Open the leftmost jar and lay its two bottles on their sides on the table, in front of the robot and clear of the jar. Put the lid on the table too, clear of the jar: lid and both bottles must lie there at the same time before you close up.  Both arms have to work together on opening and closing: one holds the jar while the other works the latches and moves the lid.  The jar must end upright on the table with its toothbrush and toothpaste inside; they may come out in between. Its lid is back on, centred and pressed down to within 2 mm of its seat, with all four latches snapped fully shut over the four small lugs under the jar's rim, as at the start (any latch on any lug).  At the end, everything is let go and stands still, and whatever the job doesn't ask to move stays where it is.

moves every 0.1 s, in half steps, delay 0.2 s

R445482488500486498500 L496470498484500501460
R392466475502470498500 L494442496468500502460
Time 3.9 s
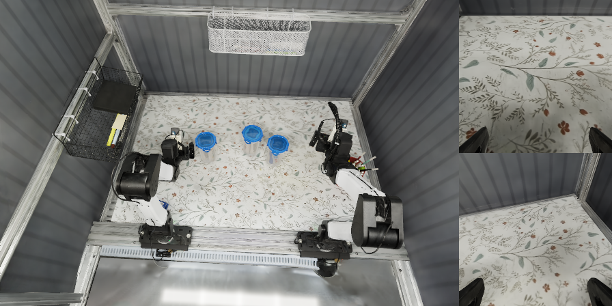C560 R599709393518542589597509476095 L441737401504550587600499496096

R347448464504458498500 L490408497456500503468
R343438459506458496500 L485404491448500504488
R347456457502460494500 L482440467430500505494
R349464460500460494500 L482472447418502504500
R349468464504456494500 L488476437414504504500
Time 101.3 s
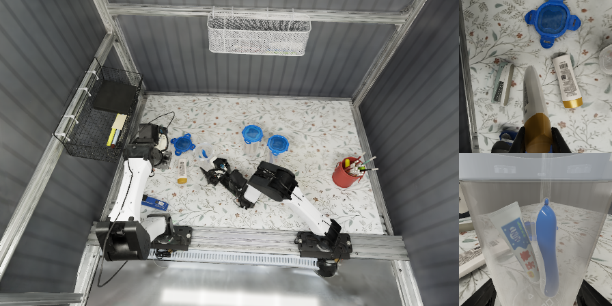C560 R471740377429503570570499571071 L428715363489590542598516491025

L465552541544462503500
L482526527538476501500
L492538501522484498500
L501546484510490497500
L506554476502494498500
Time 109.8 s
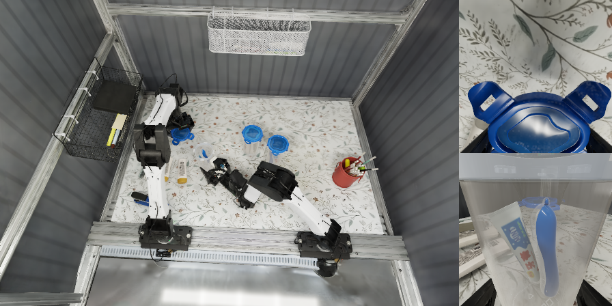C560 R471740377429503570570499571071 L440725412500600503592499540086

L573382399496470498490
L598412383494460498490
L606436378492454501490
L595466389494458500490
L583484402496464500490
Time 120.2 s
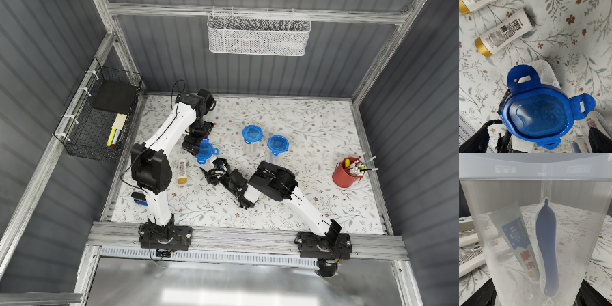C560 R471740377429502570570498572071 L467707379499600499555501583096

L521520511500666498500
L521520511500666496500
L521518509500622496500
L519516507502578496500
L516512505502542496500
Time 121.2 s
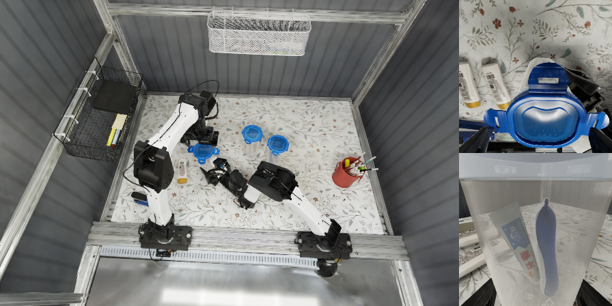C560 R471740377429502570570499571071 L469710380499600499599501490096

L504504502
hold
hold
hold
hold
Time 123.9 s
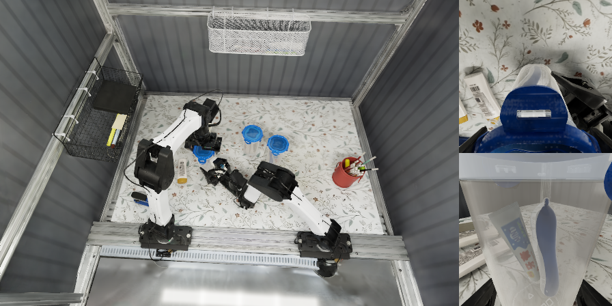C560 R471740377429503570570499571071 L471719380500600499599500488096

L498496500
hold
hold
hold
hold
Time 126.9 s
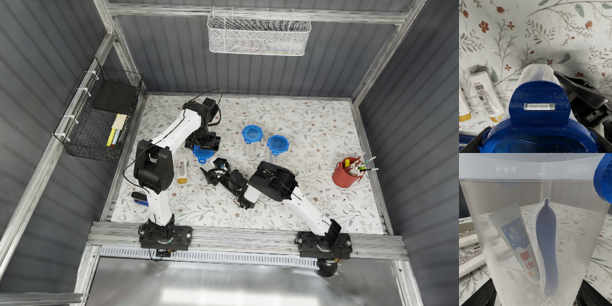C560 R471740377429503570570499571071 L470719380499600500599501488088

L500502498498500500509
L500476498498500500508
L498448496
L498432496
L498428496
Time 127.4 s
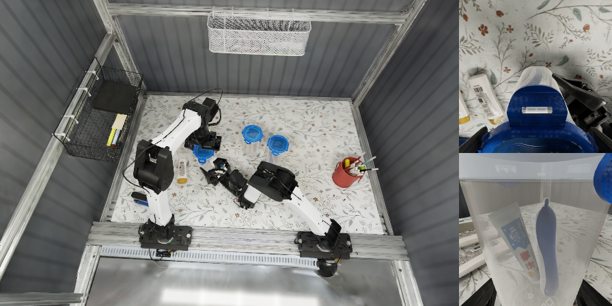C560 R471740377429503570570499571071 L471717380500600501599500488096

L495454486492500505500
L493474480488500505500
L489496481486454505500
L487506485488410503500
L489512489490372503500
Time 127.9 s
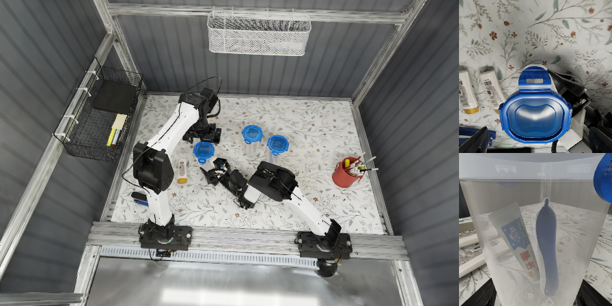C560 R471740377429503570570499571071 L471707381501600503600499491096

L487516489492352503500
L485520489492342503500
L485518491494336500500
L486512495498334500500
L484508495500332500500
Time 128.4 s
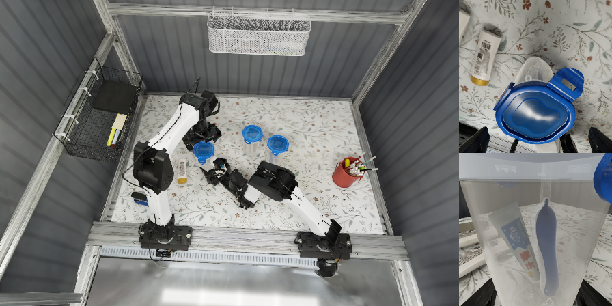C560 R471740377429503570570499571071 L470710379500600499575500566096

L486498497500376502500
L490492497500422502500
L492490497500458502500
L492490497500478502500
L490490495500486502500
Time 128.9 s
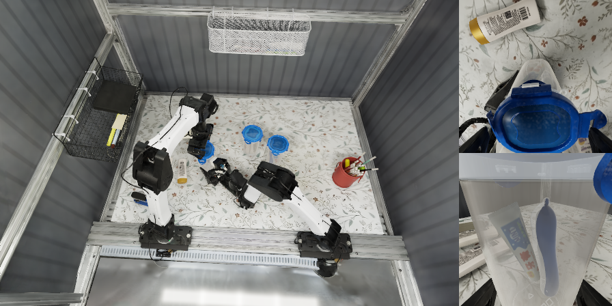C560 R471740377429503570570499571071 L470712379500600499518501598096

L490490495498492502500
L489490493
L491492493
L494492494
L496494496
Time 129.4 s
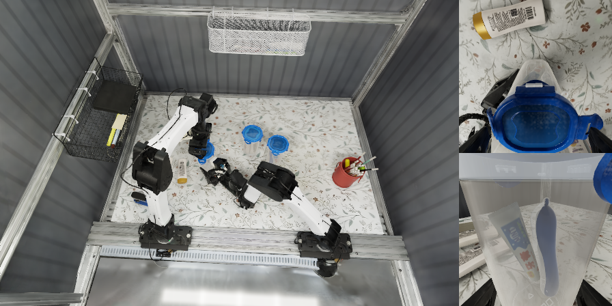C560 R471740377429503570570499571071 L469712378500600499512501599096

L498494500
L498496502
hold
hold
hold
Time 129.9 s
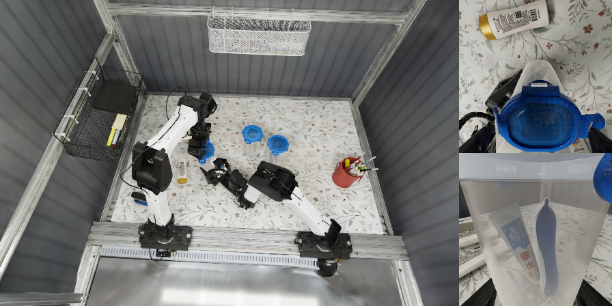C560 R471740377429503570570499571071 L469711378500600499512501599096

hold
L498502506
L499504508
L499504508
L498506506
L500508504
L500508504
L502512502
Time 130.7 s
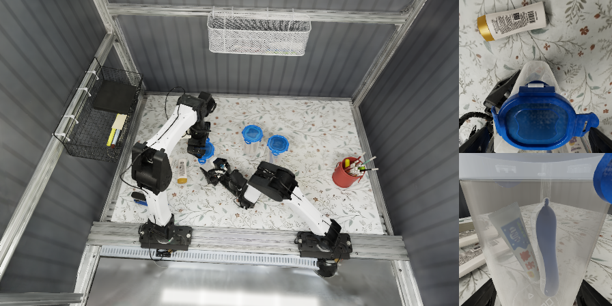C560 R471740377429503570570499571071 L468710379500600500511500599096

L502514502
L502522502
L500530502
L502544502
L500554502
L502562504
L502566506
L502562502
L502558504
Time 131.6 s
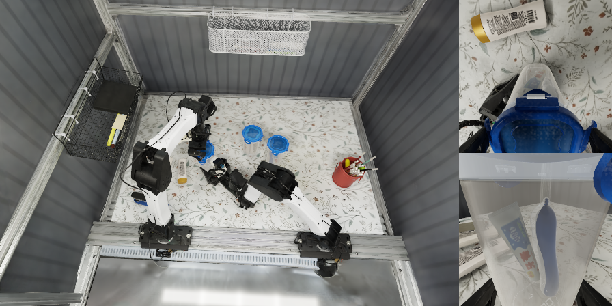C560 R471740377429503570570499571071 L468716379500600500511500599096

L505520508
L502496504
L502496504
hold
L502510502
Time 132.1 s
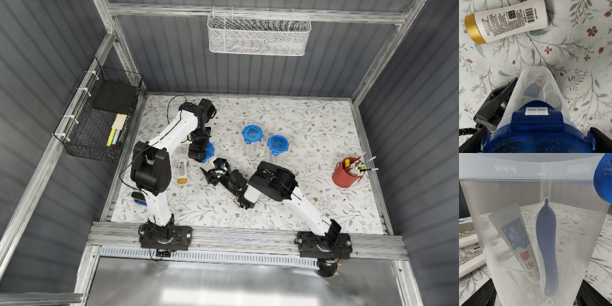C560 R471740377429503570570499571071 L468717379500600500511500599096

L502514502
L502514502
L502512502
L502510502
L502504502
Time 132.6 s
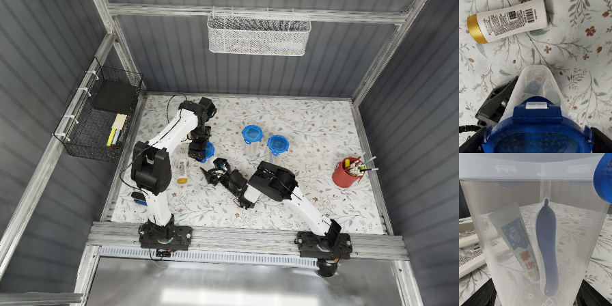C560 R471740377429503570570499571071 L468718379500600499512501599096

hold
hold
L502500502502500498460
L502502502502500498460
L502502504502500498460
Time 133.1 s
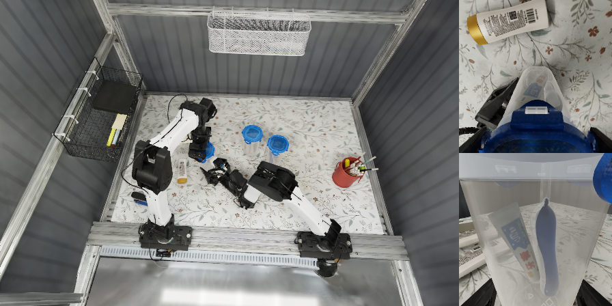C560 R471740377429503570570499571071 L468719378499600498512502599089

L502502504502500498460
L502502504502500498460
L502502504
L502502504
L502502504
L502502502
hold
R500500498500500500526 L502488500502500500514
R500502498500500500526 L502474500502500500509
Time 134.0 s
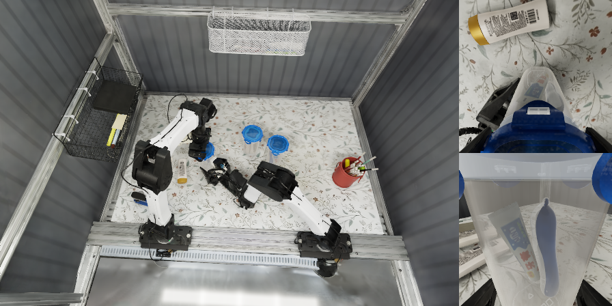C560 R471740377429503570570499571071 L468719378499600498512502599088

R517494483498500498523 L500460498502500500508
R532472470 L497446492
R545458457500500502500 L488432467504500498500
R547448453500502500500 L476422442510500495500
R549426451496502496500 L466414418516498493500
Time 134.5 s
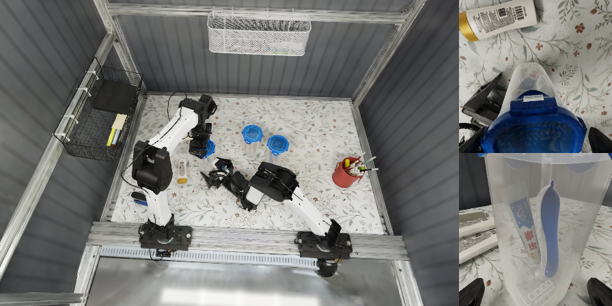C560 R475743373428509569569499572095 L469714382502600504512496599095

R551406450492504495500 L462408410521498490500
R532404474496506502500 L473438432514498495500
R512416499501508510500 L483472457
R503454512501508512500 L490500477492498503500
R505476512501508508500 L493512480488498505500
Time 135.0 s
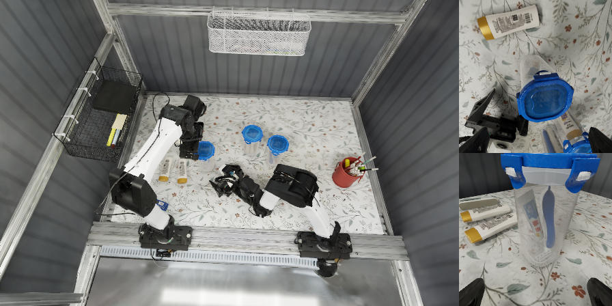C560 R484735362428519567567497574095 L465698372509597521511478597096

R503464512503508512500 L493510480488498505500
R501460514503508514500 L493510480488498505500
R501460512505506514500 L495508480490498505500
R499460510505504514500 L495506484492500503500
R497464508505502512500 L497502490
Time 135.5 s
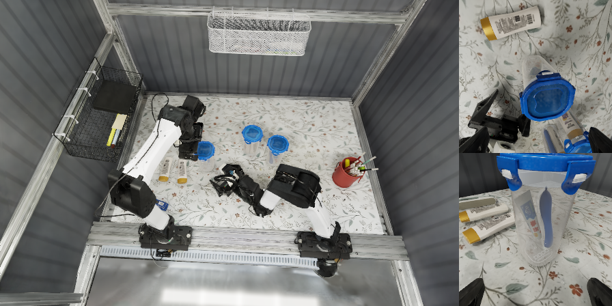C560 R484736363430522568569497572095 L464700371508598517511482598096

R496470506505502510500 L500500494
R496482502502500506500
R498490502
R498496502
hold
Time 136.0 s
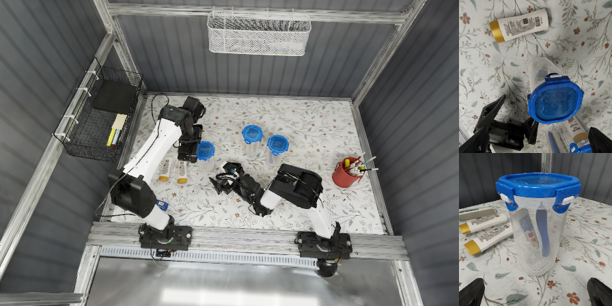C560 R484732364430517569570499572095 L464700369507599515512484598096

hold
hold
hold
hold
hold
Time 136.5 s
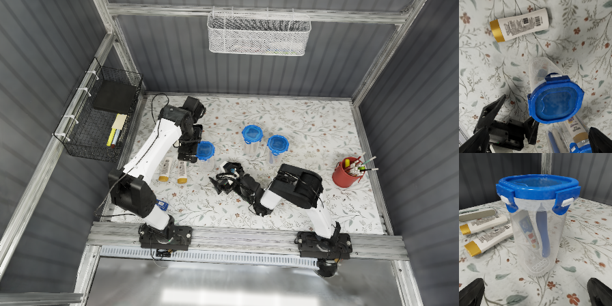C560 R484732364430517569570499572095 L464700369507599515512484598096

hold
hold
hold
hold
hold
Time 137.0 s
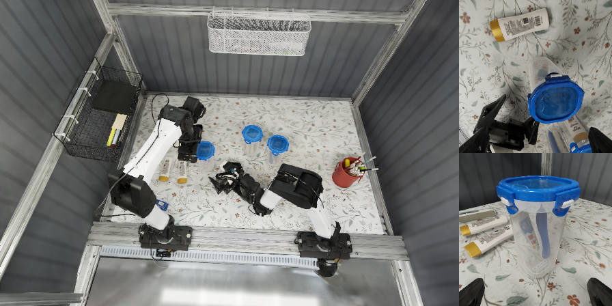C560 R484731364430517569570499572095 L464700369507599515512484598096

hold
hold
hold
hold
hold
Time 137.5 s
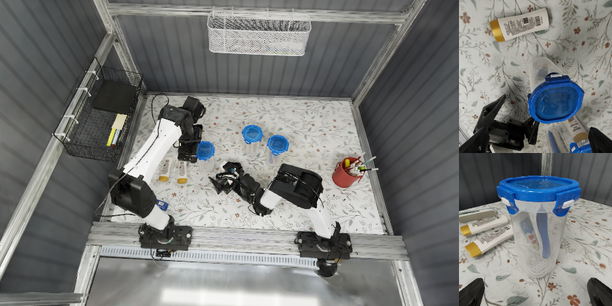C560 R484731364429517569570499572095 L464700369507599515512484598096

done
